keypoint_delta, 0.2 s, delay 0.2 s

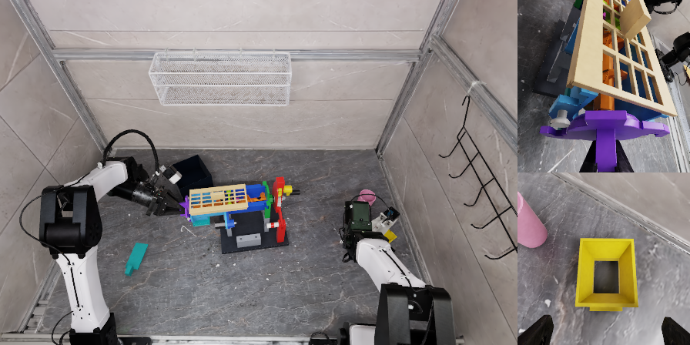R 341 784 399, 57 73 39, 56 0 -83, 89. L -237 740 478, 90 41 -15, 11 -55 -83, 12. Camera 873, 0 76 65, 100 0 0

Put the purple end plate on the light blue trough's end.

R500500500498500504503500496 L507495502499507510502493491
